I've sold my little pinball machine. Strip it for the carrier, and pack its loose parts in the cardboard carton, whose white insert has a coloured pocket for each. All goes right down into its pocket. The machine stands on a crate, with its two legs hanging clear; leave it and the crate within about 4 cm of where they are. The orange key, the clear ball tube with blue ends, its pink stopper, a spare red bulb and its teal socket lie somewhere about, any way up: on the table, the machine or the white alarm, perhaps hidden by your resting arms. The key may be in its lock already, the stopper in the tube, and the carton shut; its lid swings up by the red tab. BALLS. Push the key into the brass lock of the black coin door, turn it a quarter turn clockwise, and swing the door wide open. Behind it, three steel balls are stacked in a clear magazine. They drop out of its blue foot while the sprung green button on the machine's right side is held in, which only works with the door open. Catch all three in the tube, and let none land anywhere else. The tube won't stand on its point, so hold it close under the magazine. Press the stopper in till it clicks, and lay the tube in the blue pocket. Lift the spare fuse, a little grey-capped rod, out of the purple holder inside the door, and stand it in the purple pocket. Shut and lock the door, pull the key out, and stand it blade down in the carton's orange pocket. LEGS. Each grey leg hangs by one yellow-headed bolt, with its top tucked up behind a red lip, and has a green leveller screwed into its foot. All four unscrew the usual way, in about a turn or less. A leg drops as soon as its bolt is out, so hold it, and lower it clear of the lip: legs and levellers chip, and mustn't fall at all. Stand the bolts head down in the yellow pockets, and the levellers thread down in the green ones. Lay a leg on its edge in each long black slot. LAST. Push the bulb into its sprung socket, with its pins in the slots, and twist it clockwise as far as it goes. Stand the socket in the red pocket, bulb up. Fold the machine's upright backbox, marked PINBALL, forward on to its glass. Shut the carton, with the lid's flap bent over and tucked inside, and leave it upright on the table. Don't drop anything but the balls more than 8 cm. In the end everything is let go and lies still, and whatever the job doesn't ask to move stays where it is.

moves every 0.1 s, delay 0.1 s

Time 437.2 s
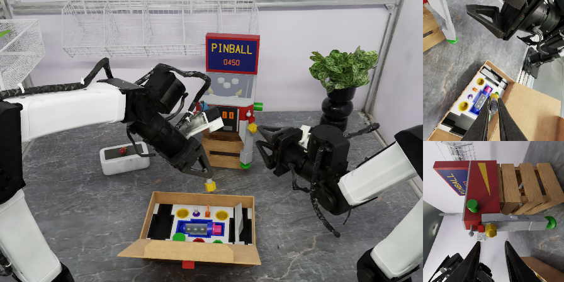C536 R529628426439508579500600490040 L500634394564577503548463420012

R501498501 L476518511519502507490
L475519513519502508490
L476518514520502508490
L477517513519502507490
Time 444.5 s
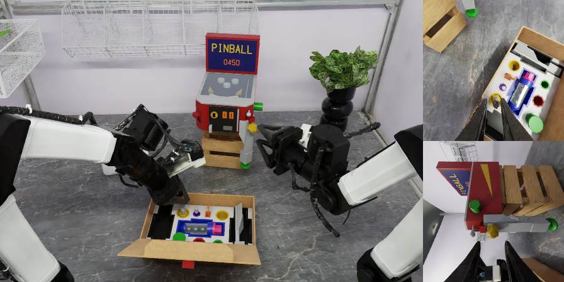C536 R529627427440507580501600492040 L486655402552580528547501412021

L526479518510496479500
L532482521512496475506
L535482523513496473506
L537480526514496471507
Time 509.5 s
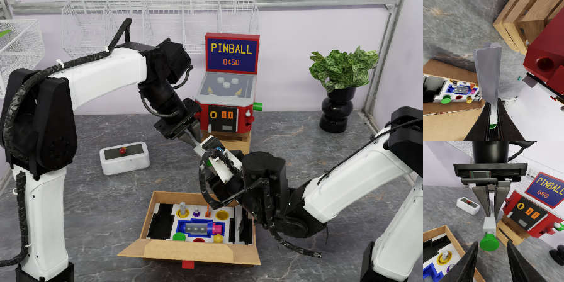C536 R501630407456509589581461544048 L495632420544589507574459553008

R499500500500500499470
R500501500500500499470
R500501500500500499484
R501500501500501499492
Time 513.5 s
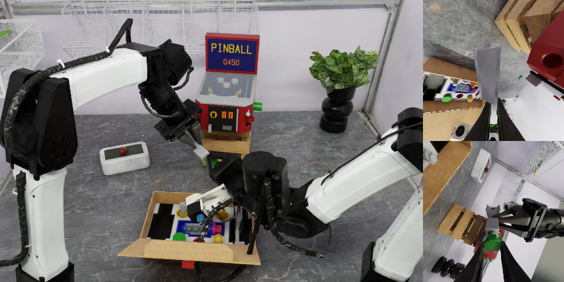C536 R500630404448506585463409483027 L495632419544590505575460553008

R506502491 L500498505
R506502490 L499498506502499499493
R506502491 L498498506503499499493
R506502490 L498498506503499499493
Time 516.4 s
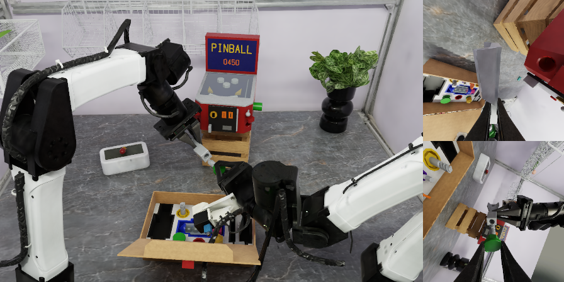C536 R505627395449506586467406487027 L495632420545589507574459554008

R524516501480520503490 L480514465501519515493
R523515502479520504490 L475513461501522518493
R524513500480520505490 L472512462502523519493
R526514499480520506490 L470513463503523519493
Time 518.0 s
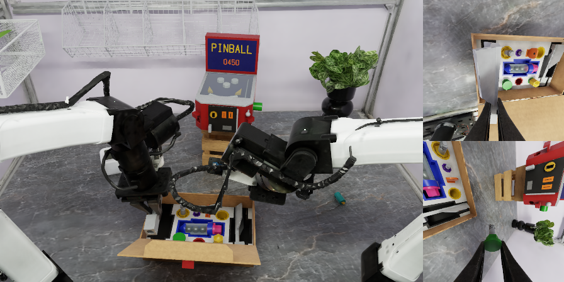C536 R528631393499565576525427563027 L474649384514598510599486496008

R523513491476517505490 L501502507503501502493
R522512490476517506490 L499502505502501502493
R521512488476517506490 L499502504502501502493
R521511487476516506490 L499502503
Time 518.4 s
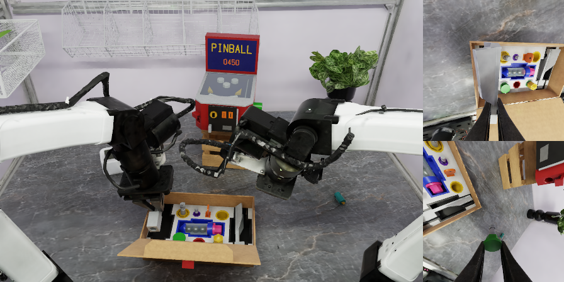C536 R533633393504577564542441569027 L474649385514598512599486495008

R520510487476516506490 L499502502
R520510487475516506490 L500502501
R518509486475516507490
R518509486475515507490
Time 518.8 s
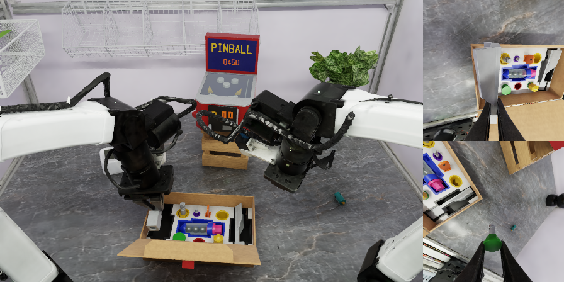C536 R540634392506589545562461568027 L474649386513598513599488494008

R512508486481510505490
R510507486482509504490
R509506486482508504490
R511505488482509505490
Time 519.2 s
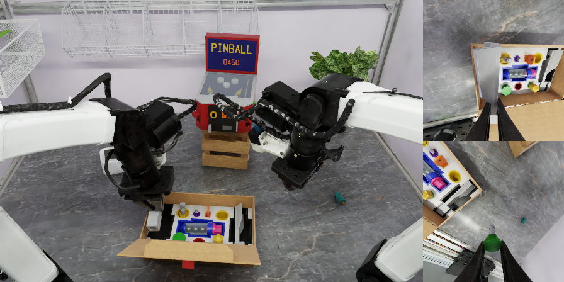C536 R543636391505594533571474566027 L474649386513598513599488494008

R511504489483509505490
R510504488483509505490
R509504488483508505490
R508503488484507504490
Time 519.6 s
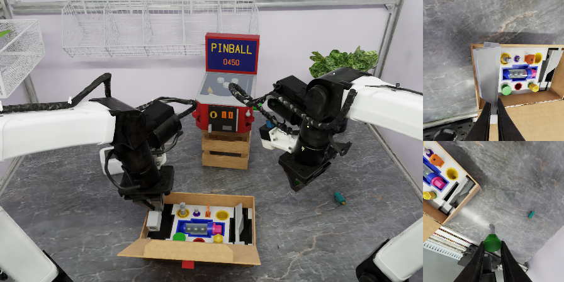C536 R547636390502598522579485559027 L474649386513598513599488494008

R505503489487504502490
R502502489490501501490
R501502490492500500490
R502501492493500500490
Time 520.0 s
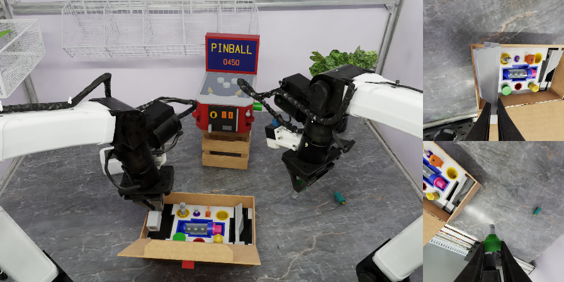C536 R547637390499599516582491556027 L474649386513598513599488494008

R502501492494500499490
R502501493494500499490
R502501494495500499490
R502501496496500499490
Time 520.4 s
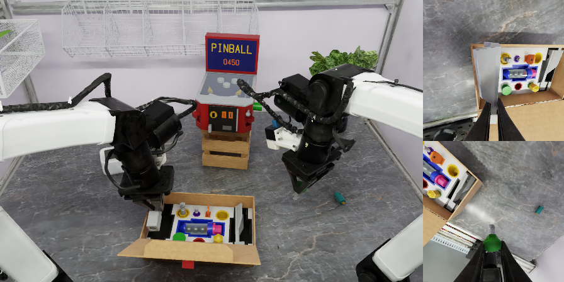C536 R548637388500599513582493556027 L474649386513598513599488494008

R501500497
hold
hold
hold
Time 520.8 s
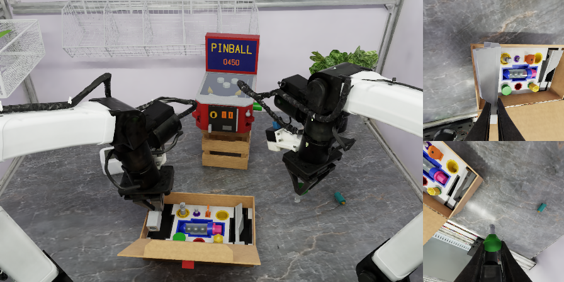C536 R548637387500600510583494556027 L474649386513598513599488494008

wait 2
L501502499499501501493
L501505498497501502493
L502506497497501502493
L501508498496501502493
L500507498496501502493
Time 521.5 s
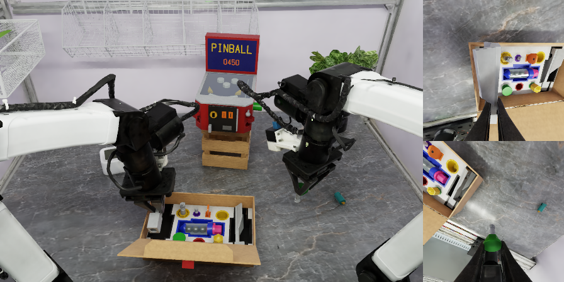C536 R548637387500600510583494556027 L474651385511599511599489493008

L500508499497500503493
L500508499497500503493
L500508499496500503493
L500507500496500503493
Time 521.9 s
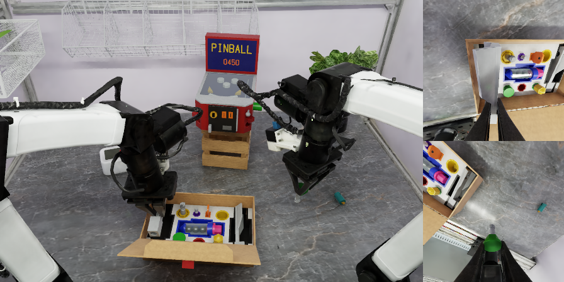C536 R548637387500600510583494556027 L474654385509599508599492493008

L500508500496500503493
L499508500496500503493
L499508499497500502493
L499508499497500503493
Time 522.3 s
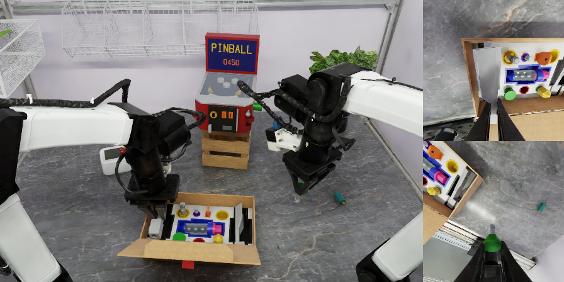C536 R548637387500600510583494556027 L474656385506600505600494494008

L499508499497500503493
L499509499496500503493
L499509499496500503493
L500508499496500503493
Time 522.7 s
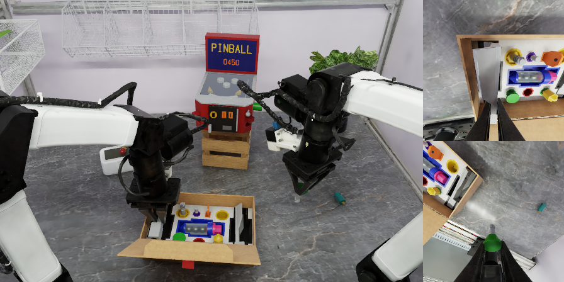C536 R548637387500600510583494556027 L474659385503600501600497494008

L500507499497500502493
L499508501497500502493
L498508501497499502493
L498508501497499503493
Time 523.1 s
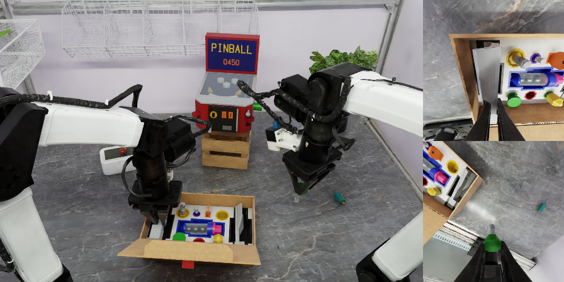C536 R548637387500600510583494556027 L474661385502600500600498494008

L498508501497499503493
L499508501497499503493
L498507503497499503493
L498507504497498502493
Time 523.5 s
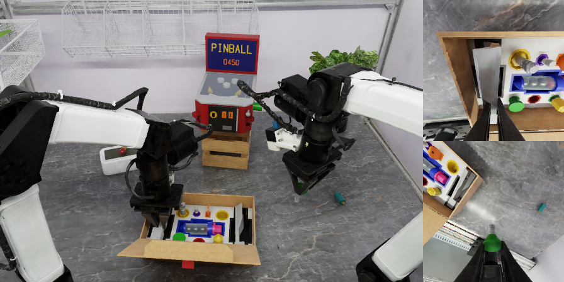C536 R548637387500600510583494556027 L474663385499600496600501494008

L498505503498498502493
L497503501
L497501501
L497501501
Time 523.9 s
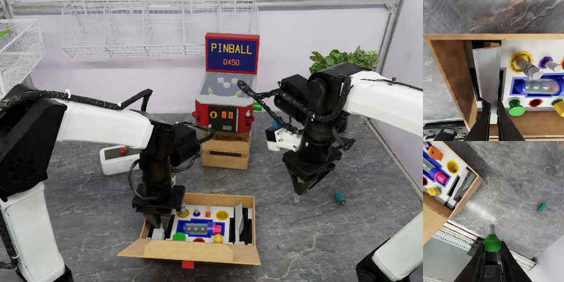C536 R548637387500600510583494556027 L475664385498600495600502494008

L497501501
L497501501
L497501501
L497501501
L497500501
L498500501
hold
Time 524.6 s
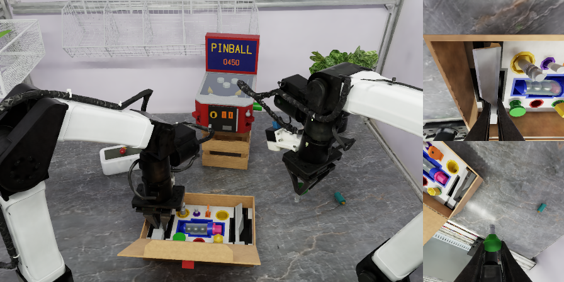C536 R548637387500600510583494556027 L474665385498600495600502494008

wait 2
L499502500499500501493
L498505500
L498507500498500502493
L499508499498501502493
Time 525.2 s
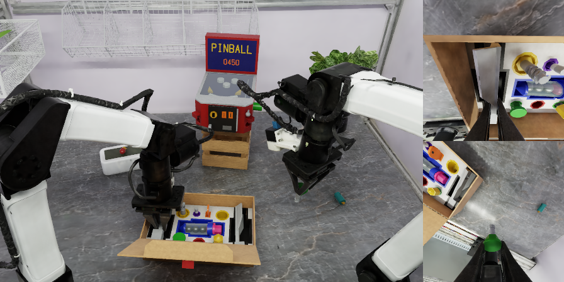C536 R548637387500600510583494556027 L474665385496600493600503495008

L500509498
L502509498
L502508498
L501510497
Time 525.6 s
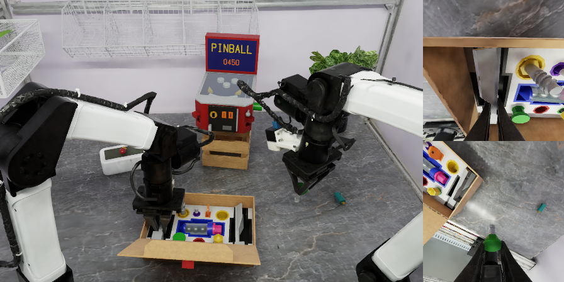C536 R548637387500600510583494556027 L474667386495600492600504495008

L501512497
L501513496
L501511496
L501508496
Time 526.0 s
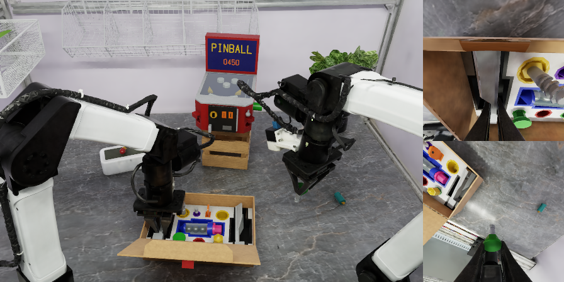C536 R548637387500600510583494556027 L474669386495600492600504496008

L501507496
L500500500500500500493
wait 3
L501502499502500500493
L501503499504500500493
L501504499506500499493
L500506499508501499493
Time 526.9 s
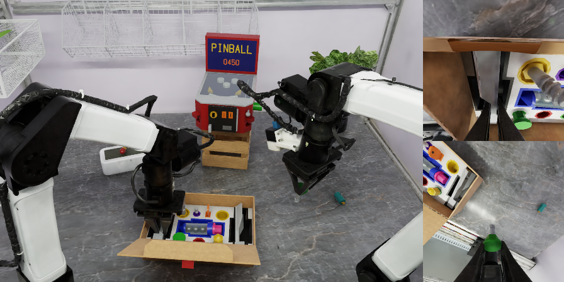C536 R548637387500600510583494556027 L474669386496600492600504496008

L499507498509501500493
L499507499510501500493
L499506499508501500493
L499506499505500500493
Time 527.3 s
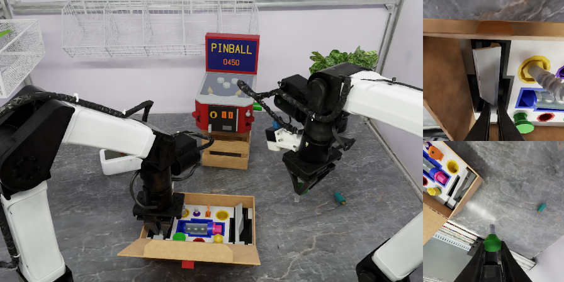C536 R548637387500600510583494556027 L474670385496600499600504497008

L499505499503500500514
L498505499502501501510
L498504498502501501508
L499502497
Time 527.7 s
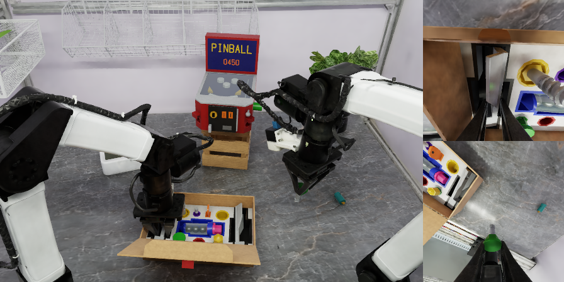C536 R548637387500600510583494556027 L474671386497600502600504497018

L500501496
L501499497
L500483497
L500466498
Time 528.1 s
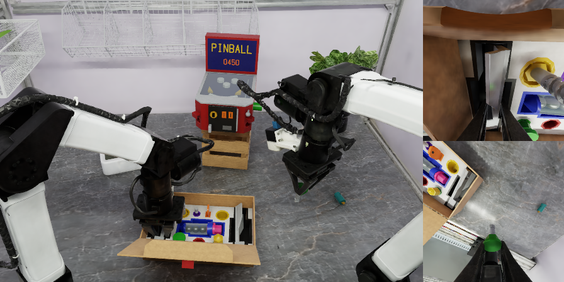C536 R548637387500600510583494556027 L474671386496600503600504497018

L500451499
L500443499
L509454491498497500500
L518467483495495502500
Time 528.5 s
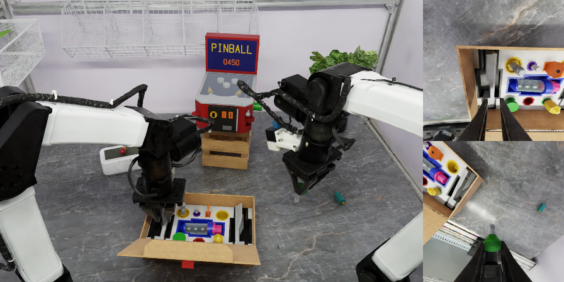C536 R548637387500600510583494556027 L476658388499600506600501497018

L529484479494492502509
L535496480494489502509
L533505483493488502505
L534507484494487502508
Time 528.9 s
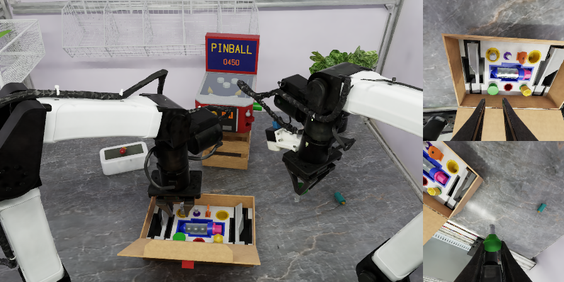C536 R548637387500600510583494556027 L487652382498600504600502502026

L535504487495487500508
L533503487495488500500
L525502489496489500500
L518507491496491500500
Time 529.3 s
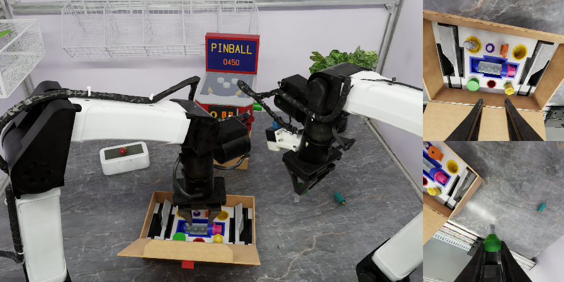C536 R548637387500600510583494556027 L497653379498600503599501510034

L513510493496493501500
L513512494496495501500
L514511496496496500500
L514509497497497499500
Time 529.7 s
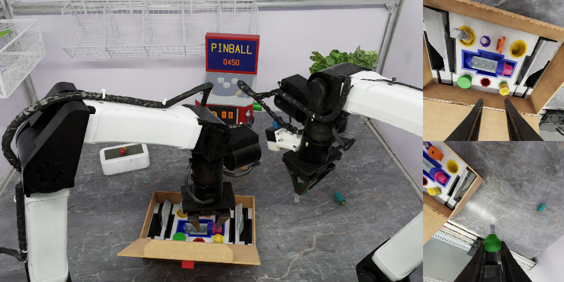C536 R548637387500600510583494556027 L500656377497600501599503516034

L513507497497497498500
L513507497497497498500
L513508497497498499500
L511508497497498499500
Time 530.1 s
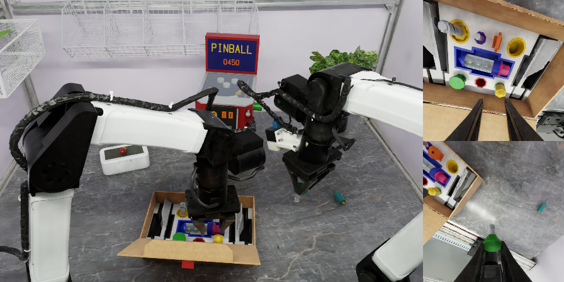C536 R548637387500600510583494556027 L502658377498600501598502519034

L509506497
L508503498
L506503498
L505503498
